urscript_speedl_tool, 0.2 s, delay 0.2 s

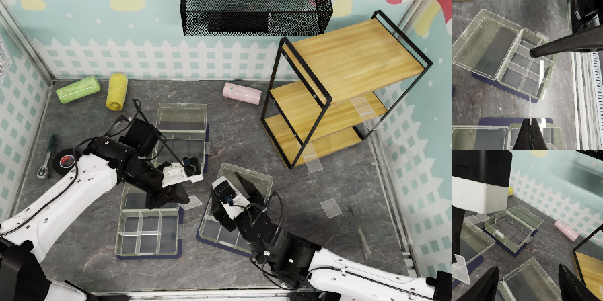R 29 663 262, -44 27 86, 80 -31 51, 64. L -73 706 243, 65 74 -15, 8 -26 -96, 1. Camera 863, 4 88 47, 100 -4 0

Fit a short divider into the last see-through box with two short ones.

speedl(in_tool([0.011, 0.014, -0.006, 0.22, -0.24, 0.12]), a=5) # right
rq_move(78) # right
speedl(in_tool([-0.051, 0.037, -0.003, 0.15, -0.23, 0.19]), a=5) # left
rq_move(255) # left
